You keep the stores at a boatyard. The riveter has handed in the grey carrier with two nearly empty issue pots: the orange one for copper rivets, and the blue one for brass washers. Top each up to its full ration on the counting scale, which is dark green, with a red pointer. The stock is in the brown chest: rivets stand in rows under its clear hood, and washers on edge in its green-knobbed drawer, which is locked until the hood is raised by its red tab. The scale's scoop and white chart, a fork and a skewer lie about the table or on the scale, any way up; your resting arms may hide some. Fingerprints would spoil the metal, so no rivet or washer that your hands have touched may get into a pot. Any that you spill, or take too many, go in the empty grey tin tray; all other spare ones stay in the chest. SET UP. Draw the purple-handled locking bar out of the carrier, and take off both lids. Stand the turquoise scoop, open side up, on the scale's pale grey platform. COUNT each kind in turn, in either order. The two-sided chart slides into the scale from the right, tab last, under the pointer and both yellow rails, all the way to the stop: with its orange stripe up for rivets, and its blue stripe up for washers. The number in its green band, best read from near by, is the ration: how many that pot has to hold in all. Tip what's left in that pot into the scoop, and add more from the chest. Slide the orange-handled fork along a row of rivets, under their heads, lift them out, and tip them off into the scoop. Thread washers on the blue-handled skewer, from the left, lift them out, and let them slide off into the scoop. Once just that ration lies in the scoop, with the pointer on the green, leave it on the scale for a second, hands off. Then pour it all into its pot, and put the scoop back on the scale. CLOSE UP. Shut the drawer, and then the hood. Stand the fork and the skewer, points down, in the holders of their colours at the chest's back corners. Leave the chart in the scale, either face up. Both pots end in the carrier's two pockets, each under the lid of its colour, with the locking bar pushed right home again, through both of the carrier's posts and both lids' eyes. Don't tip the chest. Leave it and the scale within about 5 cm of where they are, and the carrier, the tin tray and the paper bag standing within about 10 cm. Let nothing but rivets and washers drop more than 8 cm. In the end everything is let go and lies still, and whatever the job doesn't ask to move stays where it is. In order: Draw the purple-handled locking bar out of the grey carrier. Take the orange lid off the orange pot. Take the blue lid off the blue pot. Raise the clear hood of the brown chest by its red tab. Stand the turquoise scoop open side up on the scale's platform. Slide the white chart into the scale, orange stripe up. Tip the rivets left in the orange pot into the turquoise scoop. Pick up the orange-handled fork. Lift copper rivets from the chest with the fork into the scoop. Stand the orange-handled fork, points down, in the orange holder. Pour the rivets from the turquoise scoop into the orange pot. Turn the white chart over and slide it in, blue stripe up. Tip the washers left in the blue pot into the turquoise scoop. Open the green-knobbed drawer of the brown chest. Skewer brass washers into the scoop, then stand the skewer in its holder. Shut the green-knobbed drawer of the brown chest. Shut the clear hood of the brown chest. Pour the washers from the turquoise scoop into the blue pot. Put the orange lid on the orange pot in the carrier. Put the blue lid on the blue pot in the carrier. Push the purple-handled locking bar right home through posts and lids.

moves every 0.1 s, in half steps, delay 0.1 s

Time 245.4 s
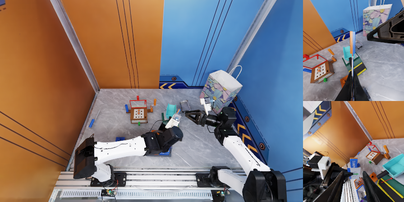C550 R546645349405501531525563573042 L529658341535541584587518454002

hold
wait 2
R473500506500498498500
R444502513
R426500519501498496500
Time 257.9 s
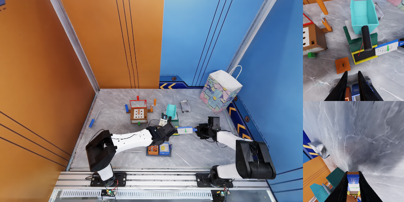C550 R580714360474580554506557418021 L518693346518576562596500473023

R482502500
R488502500
R492500500
hold
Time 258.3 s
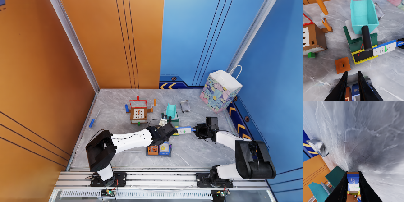C550 R578714360473580554506557418021 L518693346518576562596500473023

hold
hold
R492500500500500502508
R487500498
R485500499
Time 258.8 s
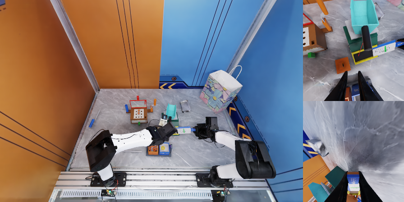C550 R577714360473580554505557418022 L518693346518576562596500473023

R484500499
R482500500
R484500499
R484500499
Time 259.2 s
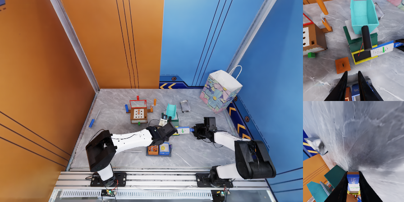C550 R575714360473580554505557418022 L518693346518576562596500473023

R484500499
R484500499
R484500499
R482500500
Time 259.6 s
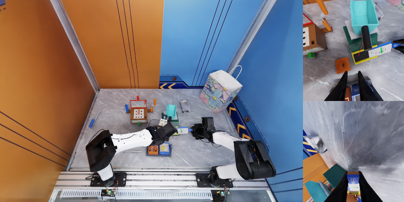C550 R572714359473580554506557418022 L518693346518576562596500473023

R484500499
R484500499
R484500499
R484500499
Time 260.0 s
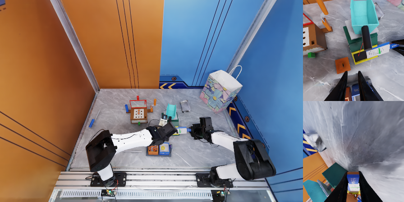C550 R570714359473580554505557418022 L518693346518576562596500473023

R482502500
R477502498
R477500498
R482500500
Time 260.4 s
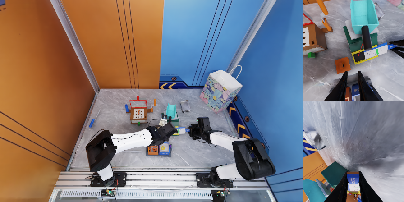C550 R567714359473580554505557418022 L518693346518576562596500473023

R482500500
R482500500
R482500500
R482500500
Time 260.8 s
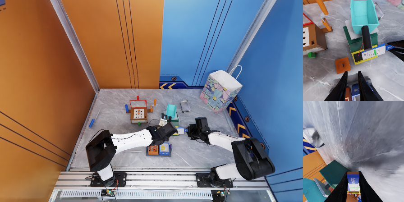C550 R564714359473580554505557418022 L518693346518576562596500473023

R482500500
R482500500498498502500
R482500500
R482500500
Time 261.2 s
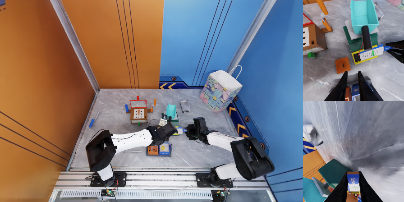C550 R562714359473579554505557418022 L518693346518576562596500473023

R480498500
R480498500
R480498500
R480498500
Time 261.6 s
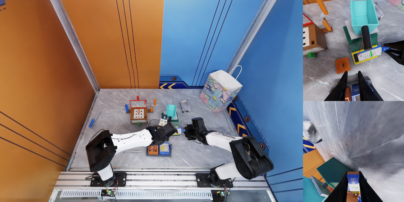C550 R559714359472579554505558418022 L518693346518576562596500473023

R479498498
R482498500
R480500500
R477500498
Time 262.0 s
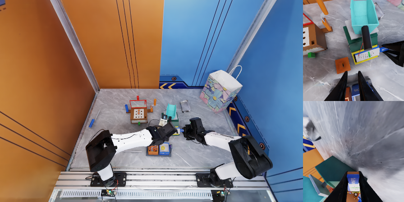C550 R557714359472579554504558418022 L518693346518576562596500473023

R479500498
R485498499
R490498500
R488498500
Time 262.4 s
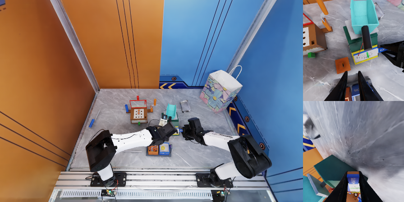C550 R556715359473579555505558419022 L518693346518576562596500473023

R487498498
R487498498
R490498500
R490498500
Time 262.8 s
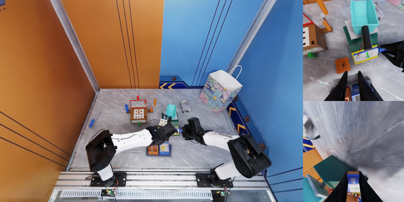C550 R556715359474580554505557418022 L518693346518576562596500473023

R490498500
R490498500
R490498500
R490498500501496504523 L491476508499500496500
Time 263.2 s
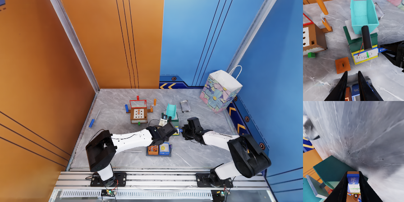C550 R556715359474580554505557418022 L518693346518576562596500473023

R490498500501496504523 L483454516500500492500
R504474489500498502513 L469414529503500485500
R525450481 L464376534503502477500
R526416466514494497500 L473372530505504474500
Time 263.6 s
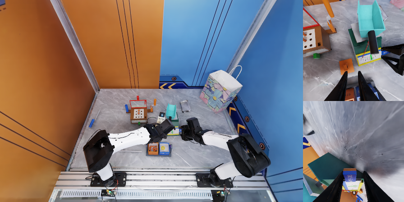C550 R553714357470581551506555417044 L513689349516576563597499476023

R522396457522484496500 L486388521503506477500
R512388451536464487500 L499434504499508486500
R507394445544448477500 L505466493496510493500
R508424447553438467540 L508478490497508495500
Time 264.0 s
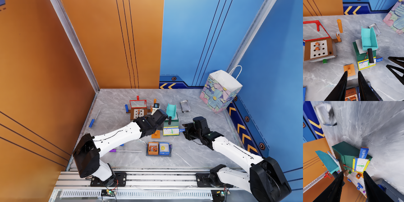C550 R553691352462568562515571431044 L509675354522573565597491478023

R506452450555430460540 L511476492498508492500
R509492453556428456523 L509474494500506492500
R508512460560426453500 L509472494500506492500
R507524464567424456500 L507472496500504492500
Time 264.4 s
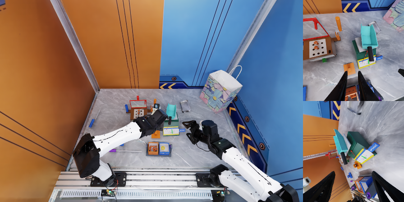C550 R553685346451559565543581459084 L510676353523574564597490476023

R500520469573420459500 L506476499503502493500
R490510469581418465500 L504486499
R481502467585416469500
R472494461589414474500
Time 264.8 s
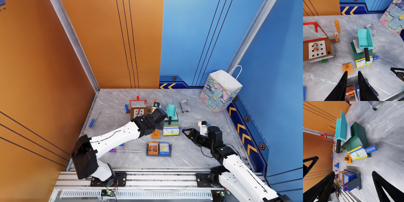C550 R554691340438552560564577500085 L510672353526572564596487475023

R467490458589414476500
R459492457589412478500
R452498455588410480500
R450516453586412483500
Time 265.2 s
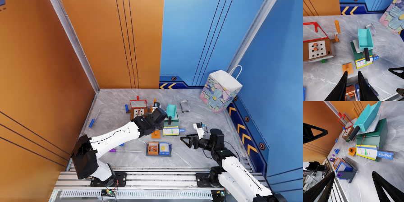C550 R548692334419539543558557557085 L510672353526572564596487475023

R451524451587412485500
R451532451587414489500
R449536451590414492500
R456528462583426498500
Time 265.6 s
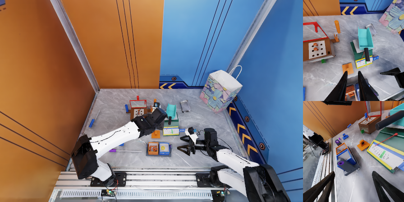C550 R542699327409537520534536587085 L510672353526572564596487475023

R464518475576436501500
R480498490558460505500
R491490496540476506500
R499490496524488505500
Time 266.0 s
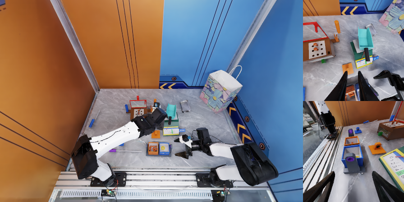C550 R536704323407536503506509599085 L510672353526572564596487475023

R499492496513494505500
R499492496509496504500
R501494496505496503500
R501496494
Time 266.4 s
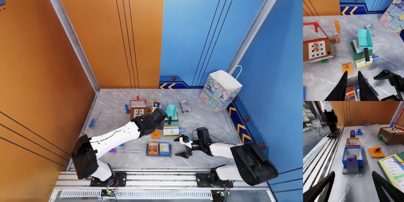C550 R536703323406535502503501600085 L511672353526572564596487475023

R501498496
hold
hold
hold
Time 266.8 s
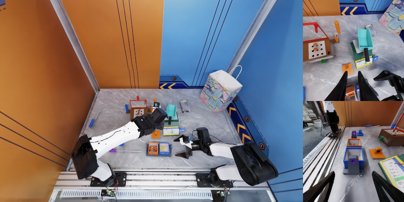C550 R536703322406534501501500600085 L511672353527572564596487475023

hold
hold
hold
hold
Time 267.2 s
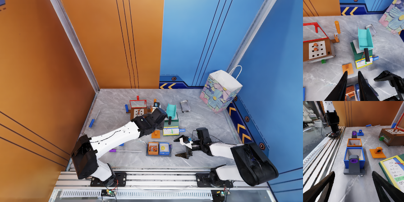C550 R536703322406534501501501600085 L511672353526572564596487475023

R494502501
R488504502
R484506503
R482512504
R482518504498506498500
R484522503497508496500
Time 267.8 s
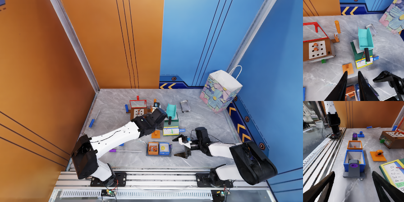C550 R533702322405532500499500600085 L510672353526572564596487475023

R485522505499508496500
R484518509501508496500
R484518511501508496500
R485518507499508496500
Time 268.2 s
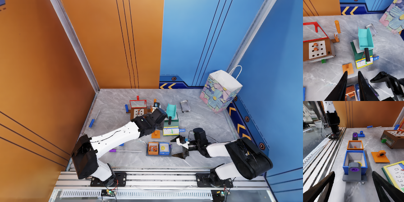C550 R530704322405533499500500600085 L510672353526572564596488475023

R485518507499508496500
R487518507499508496500
R487518507500508498500
R487516507500508498500
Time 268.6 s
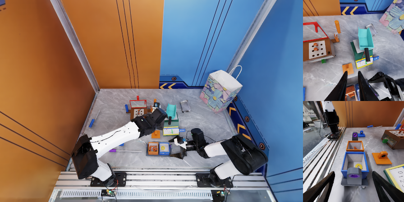C550 R527705322406533500500500600085 L510672353526572564596488475023

R487516507500508498500
R487514507502508498500
R487514509501508496500
R487514507501508496500
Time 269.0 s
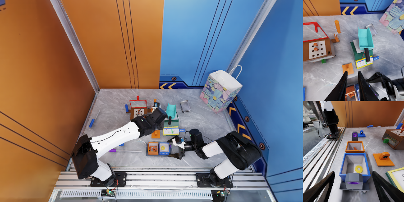C550 R525706322406533500500501600085 L510672353526572564596488475023

R487514509502508498500
R487514509500508498500
R492512510502508498500
R494506511502508498500
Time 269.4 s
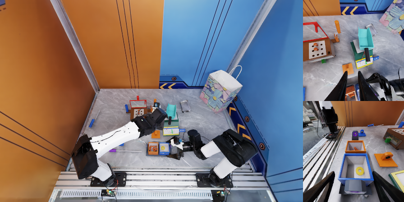C550 R523707322406533500500502600085 L510672353526572564596488475023

R498506511504508497500
R500506510502506498500
R500506508502506498500
R500506508
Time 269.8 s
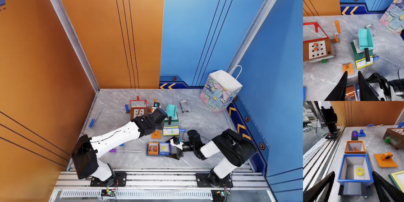C550 R523707322406534501501501600085 L510672353526572564596488475023

R499506506
R499506504
R500504502500502500460
R500502500500500500460
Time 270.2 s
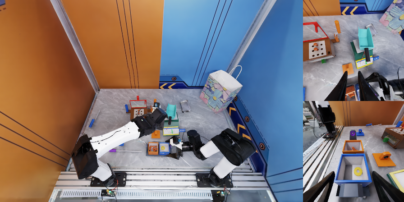C550 R522708323406534503503500600076 L510672353526572564596488475023

R502500498500500500460
R502500500500500500460
R502500500500500500460
R502500500500500500460
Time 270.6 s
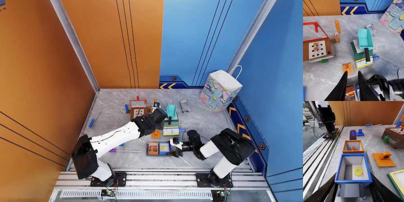C550 R522708323406534503503501600062 L510672353526572564596488475023

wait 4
R500492498 L491488504
R500482498 L483478506502500498500
R500474498 L476466505503500495500
R498468500 L469456506505500493500
R498468500 L458436504506500491500
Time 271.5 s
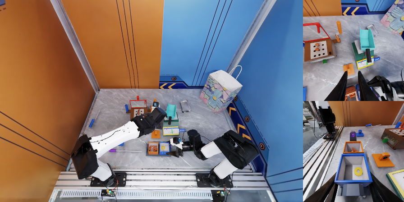C550 R523706323406534503503500600062 L509672354525572565596487476023

R496470501 L452424504508500488500
R495466503 L446420505508500488500
R493462506 L446416505508502488500
R493460506 L450414504508504488500
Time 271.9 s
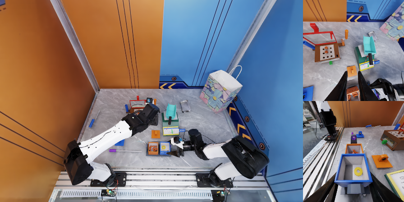C550 R523702322406535503504501600062 L501663357526568568597484480023

R493460506 L456412505510504488500
R493460506 L458410502512504487500
R491460506 L457410500512504487500
R489450504 L457412500510506488500
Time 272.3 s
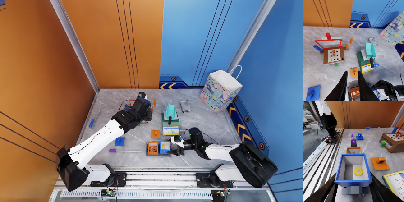C550 R523698323406535503504501600062 L493654359527564572596480482023

R486442503 L459414500510506488500
R482434504 L474434495508508490500
R479434506500500500490 L492454489505508493500
R490440520499506496490 L502468487503510495500
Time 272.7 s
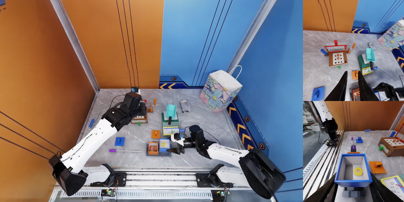C550 R521691323406534504504499600062 L486646361528561574596477483023

R502442532500512492490 L502470489503508495500
R522430561505522485490 L502470491505506495500
R537416580510528478490 L503470493505506495500
R559410602520536467490 L501472494505504495500
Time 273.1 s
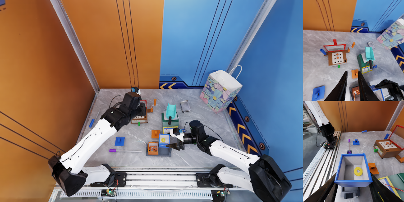C550 R522682329408538510510498599062 L487645360530561573595476481023

R577416607525538460490 L499478494505504497500
R588442615531538449490 L497488496
R594462620533538442490
R593476626536538434490
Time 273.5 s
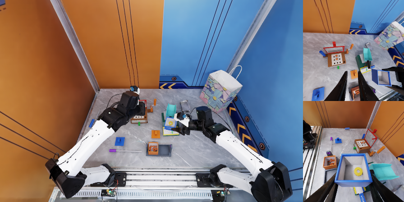C550 R532667348421550536529480593062 L487642359533559574594475478023

R596478632536542427490 L502504502
R588488631541542432490 L500504502
R580498633545542440490
R563510612542536453490
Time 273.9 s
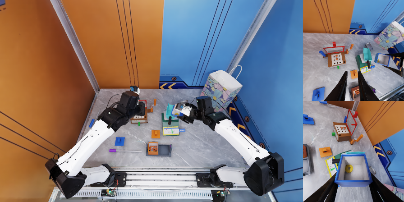C550 R544666367449564558536455582062 L487641359533559574594475478023

R546502599540528467490
R526482568533518481490
R513472544525510491490
R506468529520506496490
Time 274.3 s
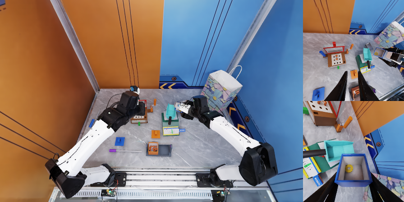C550 R551671379470563571536439570062 L487641359533559574594475478023

R502472522514502499490
R500474518513502502490
R497478515511500502490
R496480513509500502490
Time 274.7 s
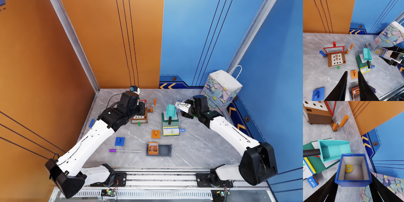C550 R552670380471562573536436568062 L487641359533559574594475478023

R498484509506500501490
R497488507
R499492504
R499492504
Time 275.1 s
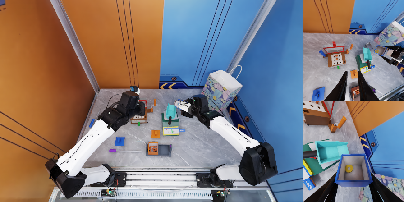C550 R552669381471560575537435566062 L487642359533559574594475478023

R498492502
R498492502
hold
hold
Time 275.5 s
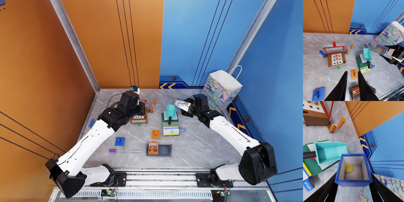C550 R551667382471559575537434566062 L487642360533559574594475478023

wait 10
R495504497502500491490
R491506496506500480490
R487508495511498471490
R489508494512500467490
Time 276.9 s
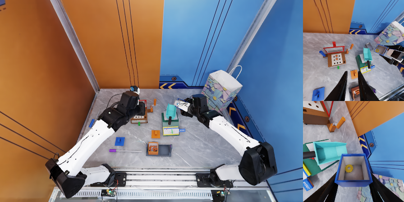C550 R550667381473559576533431565062 L487642360533559574594475478023

R493510497515502462490
R496512499516504460490
R496514499518504456490
R496516499518504456490
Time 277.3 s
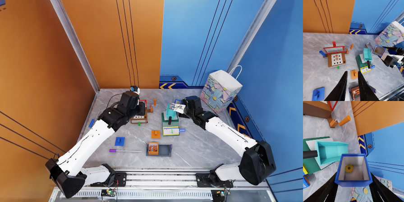C550 R547668380481558579519423561062 L487642360533559574594475478023

R500518498518504456490
R502520498516506456490
R501522496516506456490
R499520496516506456490
